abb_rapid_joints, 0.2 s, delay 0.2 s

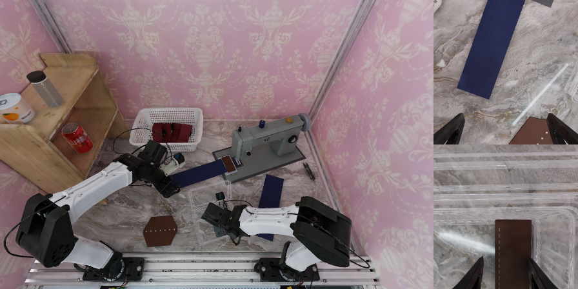R joints 65 86 37 -26 16 47, 157 -85 24, 36 10 -93, 27 -96 0, 52. L joints -28 85 61 -44 9 19, 281 131 132, 26 -31 -91, -75 -66 1, 94. Camera -128 -55 867, 63 0 -77, 0 -100 0
T_ROB_R: MoveAbsJ [64.7,85.6,37.1,-26.5,16.3,46.8], vmax, fine, tool0;
T_ROB_R: g_MoveTo 51.9;
T_ROB_L: MoveAbsJ [-27.7,85.2,60.8,-44.2,8.8,19.4], vmax, fine, tool0;
T_ROB_L: g_MoveTo 94.3;

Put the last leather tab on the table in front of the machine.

T_ROB_R: MoveAbsJ [64.7,84.3,37.7,-29.0,16.3,47.0], vmax, fine, tool0;
T_ROB_R: g_MoveTo 52.0;
T_ROB_L: g_MoveTo 94.8;
